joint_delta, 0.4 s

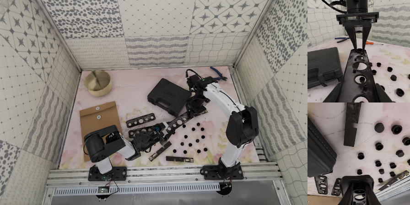R joints 22 103 88 -77 -12 78, 286 -151 124, -14 17 -98, -83 -56 2, 20. L joints -61 99 18 76 -6 4, 207 -31 125, 57 -82 -8, -82 -57 -4, 49. Camera -139 38 977, 51 2 -86, -1 -100 -2

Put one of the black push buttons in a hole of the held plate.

R500503500494497499496 L499500499501502500476
